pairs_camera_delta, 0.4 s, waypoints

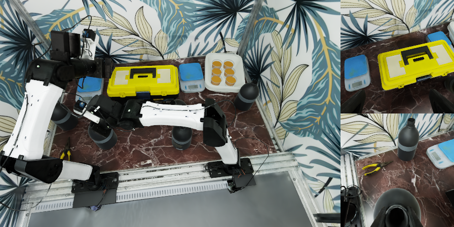R -294 40 701, -74 14 66, 27 -83 49, 25. L -261 -184 679, 18 -32 93, 98 17 -13, 86. Camera 852, -2 -51 -86

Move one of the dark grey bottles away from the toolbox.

R: position x=-30 y=+22 z=+25 rotation rx=-0.9 ry=+2.4 rz=-0.7 grip=-20 | L: position x=+0 y=+0 z=+1 rotation rx=-0.6 ry=-0.2 rz=+0.3 grip=-1
